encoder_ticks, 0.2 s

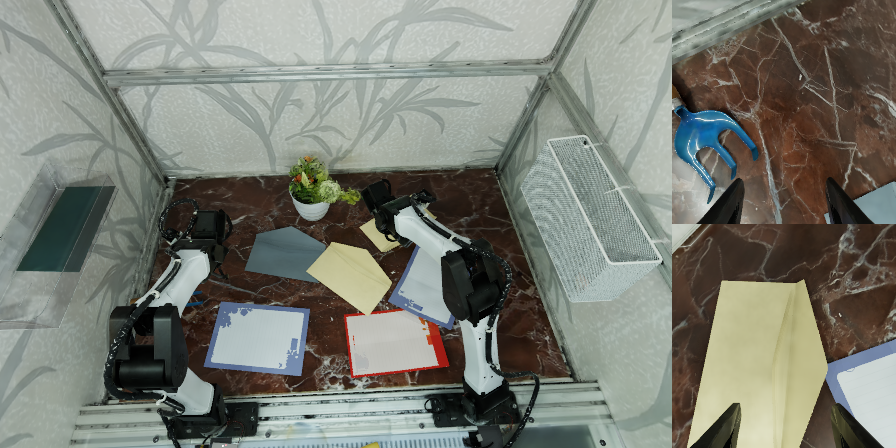R joints 25 123 98 -49 34 72, 464 -196 80, 43 -42 -80, -77 -63 -9, 63. L joints -1 94 63 -35 -26 -57, 368 361 94, 37 41 -83, 84 -52 12, 56. Camera -110 21 968, 55 -2 -83, -4 -100 -1
2330,3446,3165,1488,2439,2866,63,2034,3116,2763,1650,1753,1403,56

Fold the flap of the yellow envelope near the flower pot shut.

2323,3488,3165,1464,2486,2936,62,2030,3124,2828,1491,1709,1289,56
